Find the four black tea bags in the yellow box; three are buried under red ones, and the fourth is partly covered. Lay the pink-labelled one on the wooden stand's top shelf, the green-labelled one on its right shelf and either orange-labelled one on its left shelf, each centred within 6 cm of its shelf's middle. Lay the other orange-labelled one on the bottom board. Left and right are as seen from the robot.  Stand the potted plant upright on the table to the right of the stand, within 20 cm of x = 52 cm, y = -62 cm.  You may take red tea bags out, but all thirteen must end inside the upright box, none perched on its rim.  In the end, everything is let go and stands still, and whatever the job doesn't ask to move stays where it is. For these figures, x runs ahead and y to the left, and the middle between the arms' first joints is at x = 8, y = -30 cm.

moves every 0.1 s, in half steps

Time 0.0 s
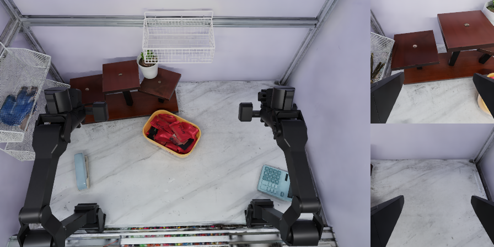C560 R575674368501567575600498501086 L419669364496561579600502504087

R472504512505492503500
R443508527510486505500
R406516544517476508500
R386518554521472508500
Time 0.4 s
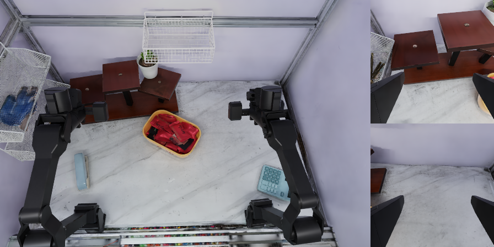C560 R562676374490560579599501512086 L419669364496561579600502504086

R375520557522470510500
R373518557522468512500
R373518557524468512500
R373518557524468512500
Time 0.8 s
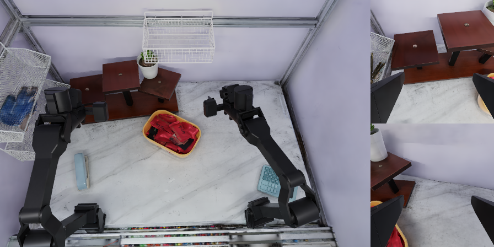C560 R536681386467545583594505534086 L419669364496561579600502504086

R373518557524468510500
R370518556524468510500
R370516556524468510500
R373514557524468512500
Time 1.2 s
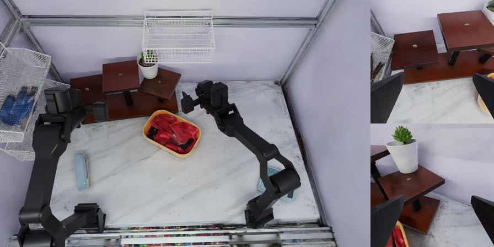C560 R510686398446529579584505555086 L419669364496561579600502504086

R374514555524468510500
R378514554524470510500
R401510541519476509500
R426508532514482506500
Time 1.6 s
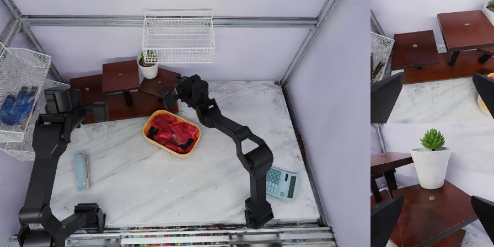C560 R488690407431515571571502570086 L419669364496562579600502504086

R465504516507490502500
R489500505
hold
hold
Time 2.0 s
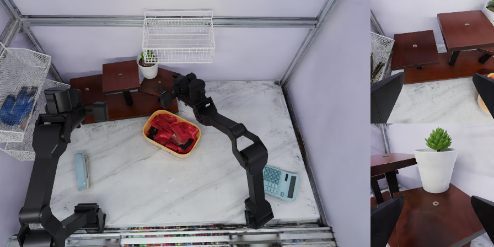C560 R485690409428513569569501572086 L419669364496562579600502504086

hold
R485496519505498503500
R467494537508494506500
R456492550510494507500
R451492554510494507500
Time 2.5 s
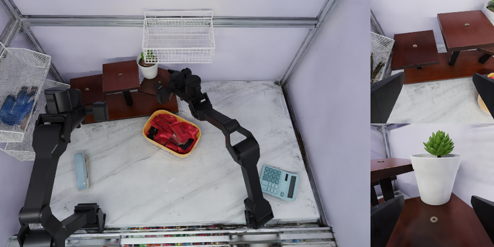C560 R479689416426506567567499574086 L419669364496562579600502504086

R453494547508496506500
R455498538
R462500534
R464500533
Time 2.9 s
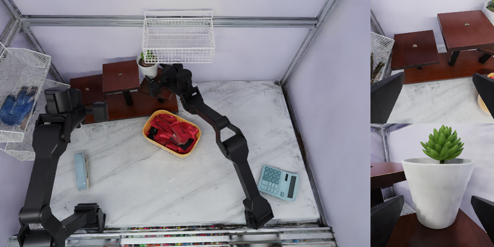C560 R470689424424503565565498576086 L419669364496562579600502504086

R467500530
R468500528
R482500516
R493500506
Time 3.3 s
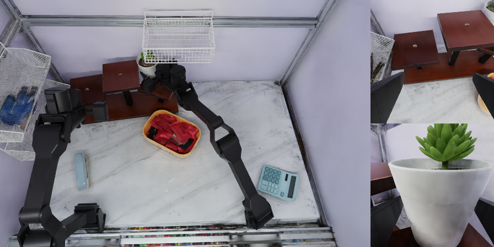C560 R465690428424504565565498576086 L419669364496562579600502504086

hold
hold
hold
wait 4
R500502500500500500494
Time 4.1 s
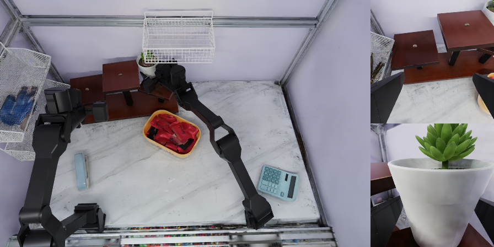C560 R465690428425504566566498576084 L419669364496562579600502504086

R500498500500500500494
R499500498500500500488
R500498500500500500488
R500500500500500500488
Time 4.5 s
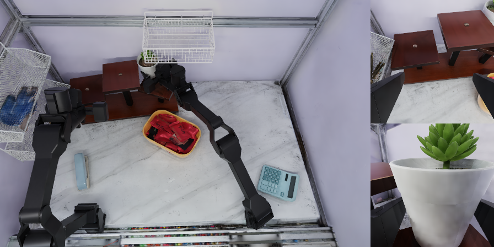C560 R465690428425504565565498576075 L419669364496562579600502504086

R500498500500500500488
R500500500500500500488
R500500500500500500494
R500500500500500500494
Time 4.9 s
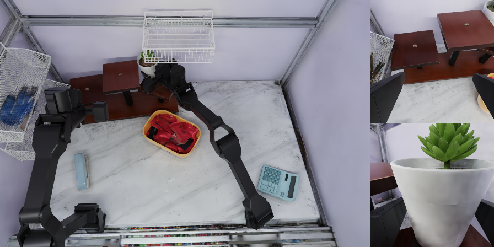C560 R465690428425504565565498576074 L419669364496562579600502504086

R514496490500500500494
R527490480500500500504
R553496462
R574498447
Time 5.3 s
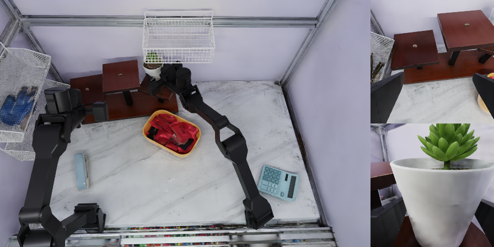C560 R473689423425505566566499575074 L419669364496562579600502504086

R585502440
R590502443500504500500
R601506452500512500500
R609508460498518501500
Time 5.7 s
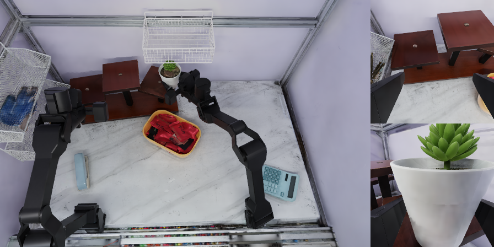C560 R492689412428504569569499572074 L419669364496562579600502504086

R618510470498528501500
R625514479496534501500
R629516484496538501500
R631518485496538501500
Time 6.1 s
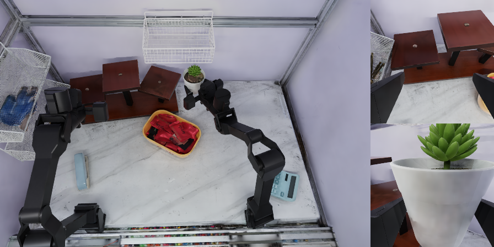C560 R517691408446506584584500554074 L419669364496562579600502504086

R626532489498536501500
R619544493498536501500
R602564500498530501500
R590576503498524501500
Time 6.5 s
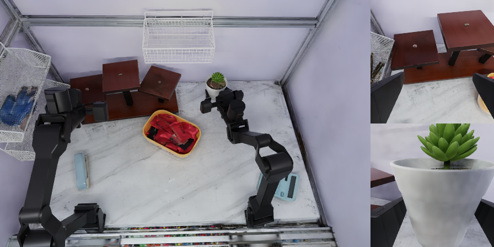C560 R540700407467507594594500533074 L419669364496562579600502504086

R571588507500518500500
R561596510500516500500
R553598512500512500500
R551596510500510500500
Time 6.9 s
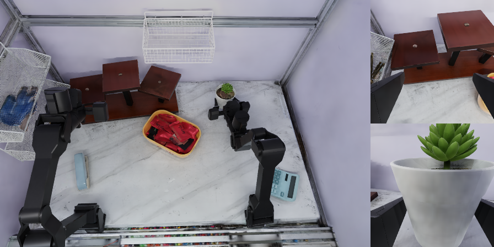C560 R553719408477507597597500523074 L419669364496562579600502504086

R536578508500508500500
R518558505
R503538503
R498528501
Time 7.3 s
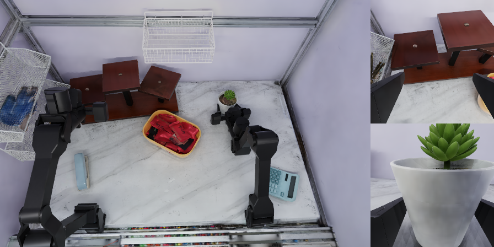C560 R556730409480507598598500520074 L419669364496562579600502504086

R500514500
R500506500
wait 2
R500504500
R498504499
R500504500
hold
R500502500500500500514
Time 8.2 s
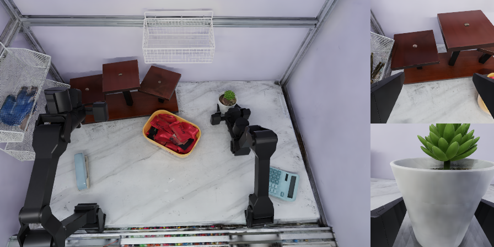C560 R557731409480506598598500520076 L419669364496562579600502504086

R500500500500500500513
R499502498498500501508
hold
hold
